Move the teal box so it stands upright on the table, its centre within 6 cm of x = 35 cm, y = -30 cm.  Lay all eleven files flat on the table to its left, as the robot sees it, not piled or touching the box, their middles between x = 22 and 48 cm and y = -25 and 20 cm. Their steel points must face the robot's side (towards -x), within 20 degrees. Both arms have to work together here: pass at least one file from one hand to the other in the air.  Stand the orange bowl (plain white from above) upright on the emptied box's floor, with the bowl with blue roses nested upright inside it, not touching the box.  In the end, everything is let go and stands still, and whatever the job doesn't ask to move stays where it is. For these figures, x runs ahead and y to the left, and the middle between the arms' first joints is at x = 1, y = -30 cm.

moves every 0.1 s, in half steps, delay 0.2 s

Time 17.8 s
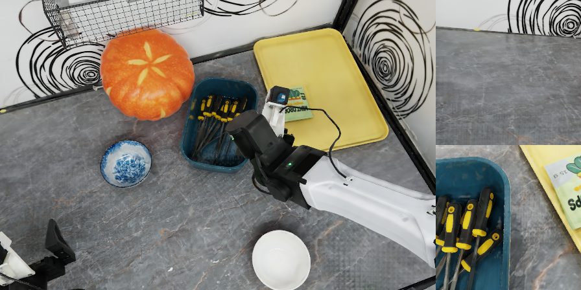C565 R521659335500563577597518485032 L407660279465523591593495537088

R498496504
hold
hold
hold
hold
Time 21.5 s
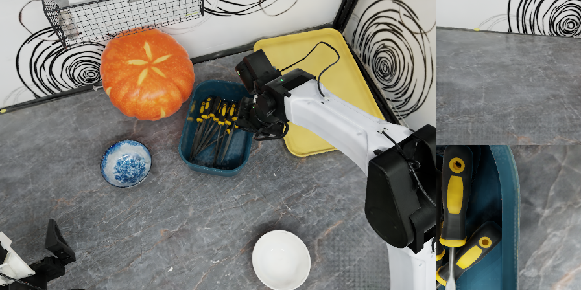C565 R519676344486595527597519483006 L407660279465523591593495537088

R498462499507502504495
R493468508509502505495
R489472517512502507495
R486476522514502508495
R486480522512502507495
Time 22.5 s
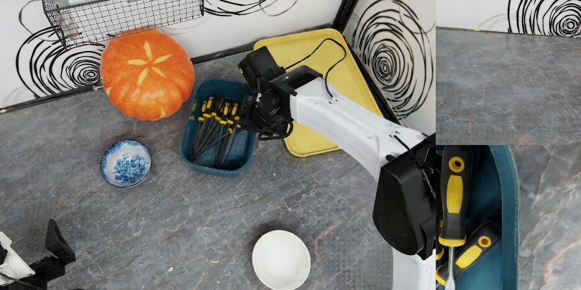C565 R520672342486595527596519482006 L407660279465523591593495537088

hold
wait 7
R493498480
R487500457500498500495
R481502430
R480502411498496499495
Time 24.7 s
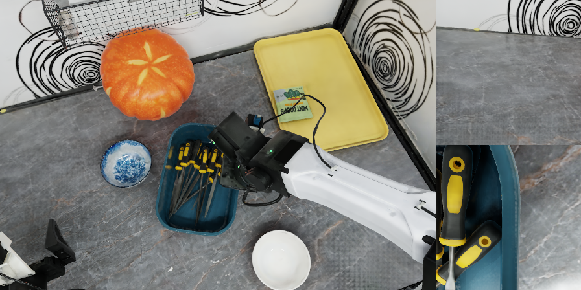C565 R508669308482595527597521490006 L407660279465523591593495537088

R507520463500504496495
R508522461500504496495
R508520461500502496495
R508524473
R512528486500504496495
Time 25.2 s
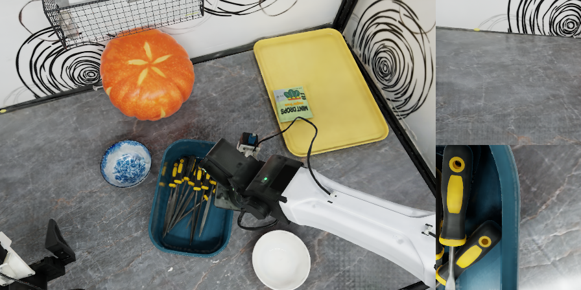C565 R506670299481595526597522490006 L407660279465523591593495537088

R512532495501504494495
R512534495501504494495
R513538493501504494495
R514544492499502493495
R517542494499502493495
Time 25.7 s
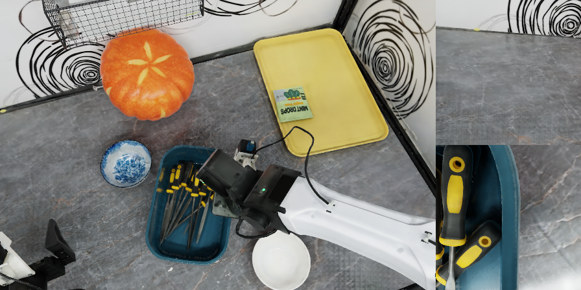C565 R505671297480594527597523490006 L407660279465523591593495537088

R516536495499502493495
R515532497500502491495
R515530497500502491495
R515530497499502490495
R516530495499502490495
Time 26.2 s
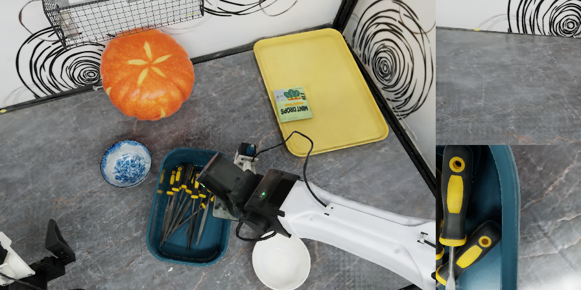C565 R505673296480594527597524490006 L407660279465523591593495537088

R516528495498502492495
R514526496498502492495
R508520498498500495495
R503508499
hold
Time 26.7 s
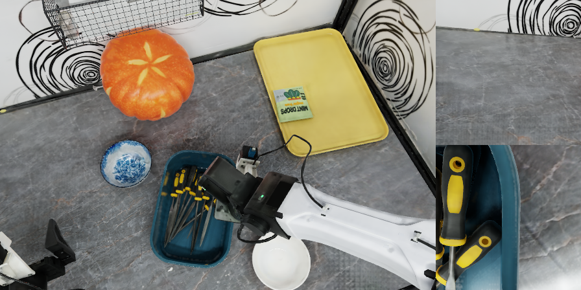C565 R506676296483595527597521489006 L407660279465523591593495537088

hold
R500500500500500500517
R500500500500500500517
R501500498498500499513
R512504491497500494500
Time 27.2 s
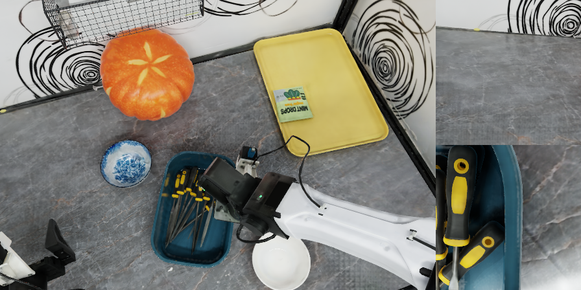C565 R506676296482594528597522489014 L407660279465523591593495537088

R515506490495500493500
R515506490495500493500
R519478483495500493500
R522450476497500494500
R508422473
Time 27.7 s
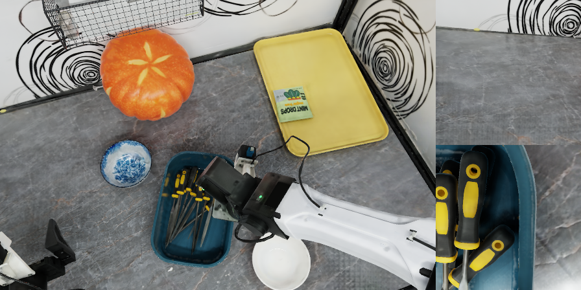C565 R505676297481594529597523489021 L407660279465523591593495537088

R492402477
R465430490503506499500
R452470496501510494500
R442502502500512491500
R440524506500514488500
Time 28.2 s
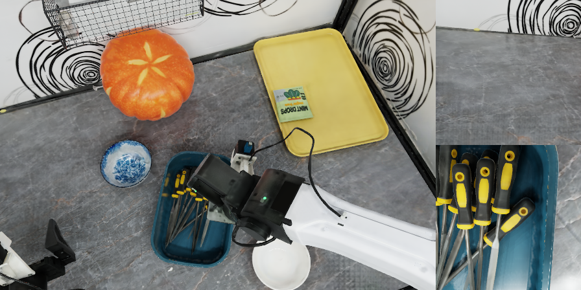C565 R501661293480593530597524490021 L407660279465523591593495537088

R465522506500512488500
R467512509500512491500
R469506510502510492500
R464508512501508494500
R477514505500506491500
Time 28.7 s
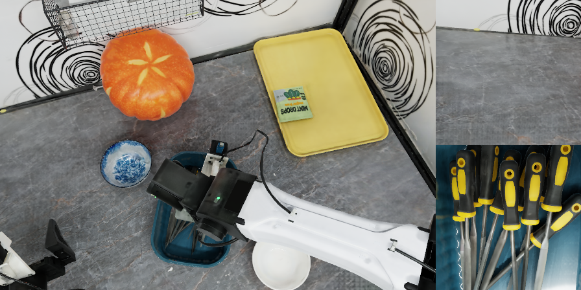C565 R489662294484594531596522485021 L407660279465523591593495537088

R485516503500506491500
R488514505500506491500
R486514504499506493500
R488514505499504493500
R491516504499504493500
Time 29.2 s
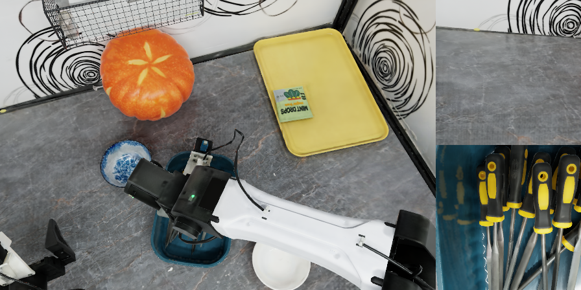C565 R482662294485593533596521483021 L407660279465523591593495537088

R491516504499504493500
R488514505499504493500
R494514503499504493500
R501514503499502493500
R506516501499502493500
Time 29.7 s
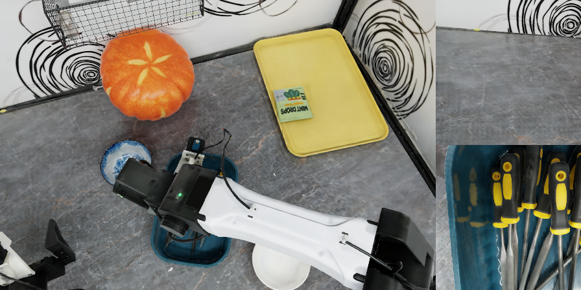C565 R479662295486593533596521481021 L407660279465523591593495537088

R505516503499502493500
R505516503499502493500
R505516503499502493500
R504512500
R504506500
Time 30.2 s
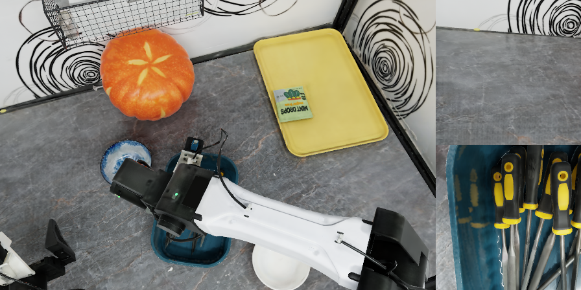C565 R479663295487593533596520480021 L407660279465523591593495537088

hold
hold
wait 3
R495518504502498501505
R493536508501498503505
R490550510501498503494
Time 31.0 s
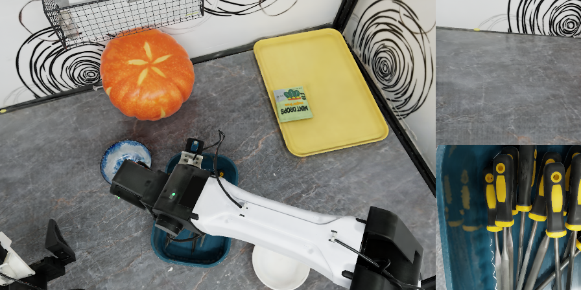C565 R479664295489594533596518479022 L407660279465523591593495537088

R491558511500498500491
R493554512500496500495
R494540511
R497532510
R495528509
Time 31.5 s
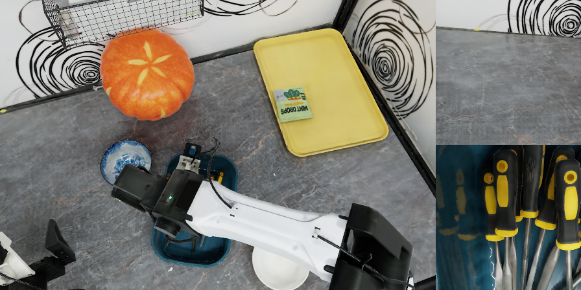C565 R478670296489594533596518480017 L407660279465523591593495537088

R498530508
R500534509499496502500
R502534508
R502534508
R502526508
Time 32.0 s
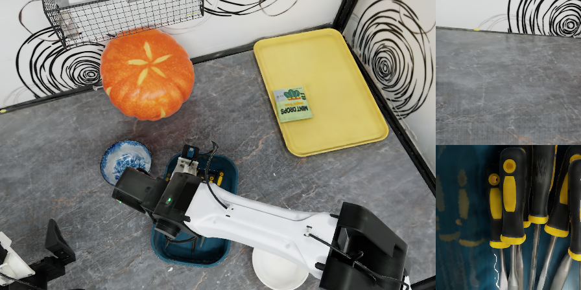C565 R476674297488593534596520481017 L407660279465523591593495537088

R502520505
R504516505
R504516505
R504516505
R505516503
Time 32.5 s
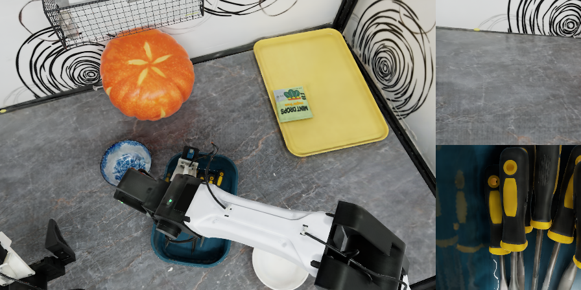C565 R476676297487593535596521481017 L407660279465523591593495537088

R505514503
R504510500
R498504499
hold
hold
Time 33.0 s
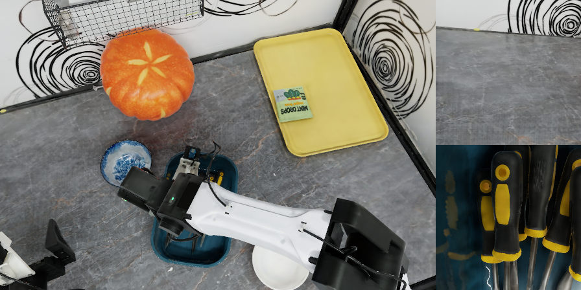C565 R477678298487593534596520482017 L407660279465523591593495537088

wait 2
R498508504
R495516504
R493524508
R495526509
R497524510
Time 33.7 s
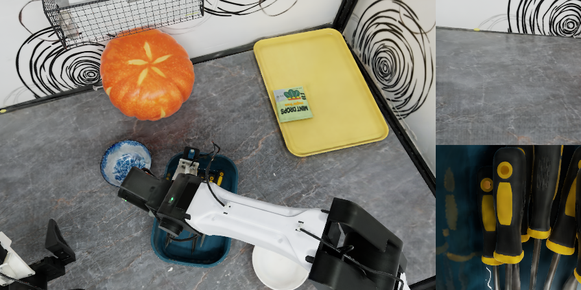C565 R476680298487593533596520482017 L407660279465523591593495537088

R499520511
R498514508
R500508504
hold
hold
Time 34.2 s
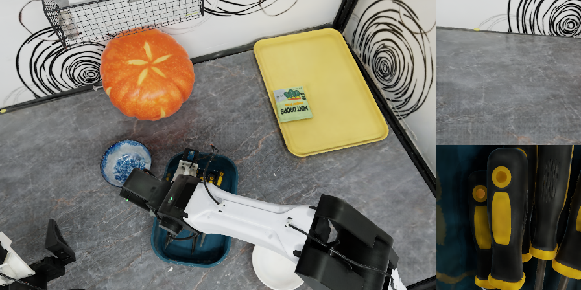C565 R476684299487593533596520482017 L407660279465523591593495537088

hold
hold
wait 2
R502498501500500500482
R502500501500500500482
R501500503500500500494
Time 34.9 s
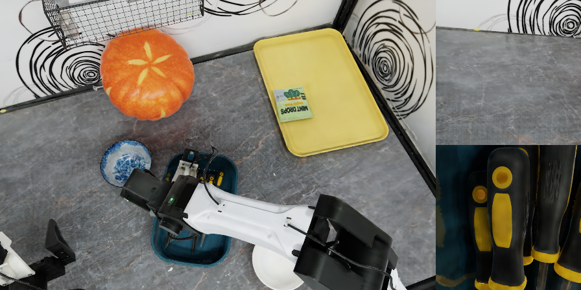C565 R476685300487593533596520482012 L407660279465523591593495537088

R499500502500500500494
R501492498500500500494
R503484495
R506460489
R510438482
R514396483497500485494
R517356486496502475494
R513340493498502471494
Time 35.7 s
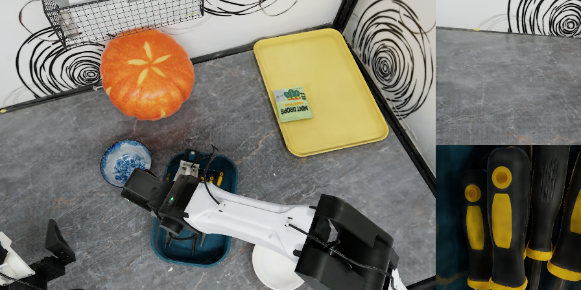C565 R477683299489594532597517482006 L407660279465523591593495537088

R533374486494502460494
R557454475490500456494
R562502470491500458494
R557516472492500468494
R533506482497502480494
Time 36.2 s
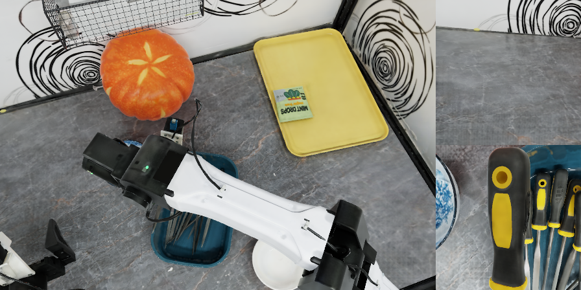C565 R474657301495595532598511482006 L407660279465523591593495537088

R517504489501500487494
R514502492501500489494
R506498494
R501494498
R498492504
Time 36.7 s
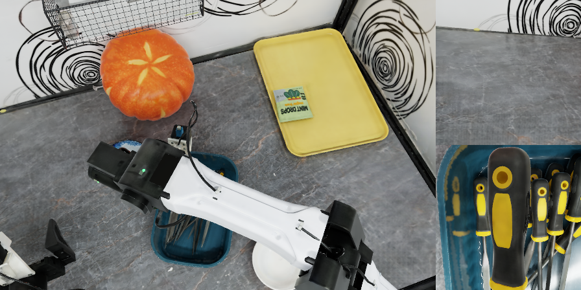C565 R480659298506596529598499482006 L407660279465523591593495537088

R498494504
R498498504
hold
hold
hold
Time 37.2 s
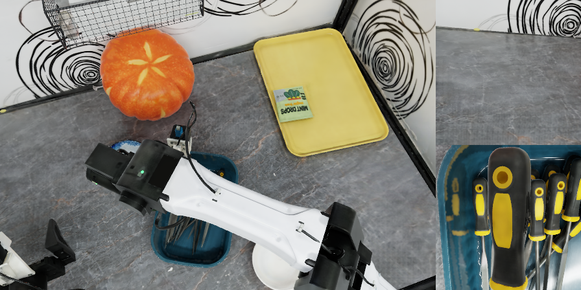C565 R480658298506595530598499482006 L407660279465523591593495537088

hold
R495500493500496509494 L508498498496502495500
R493500484498492515494 L518496496494504490500
R486496467496484528494 L536490493486510481492
R471472457496478544494 L551490490481514471492
R456454448496470557494 L564496487472518464489
R445450447497466563494 L570512484466518458493
R439460448496464564494 L573528479458520456490
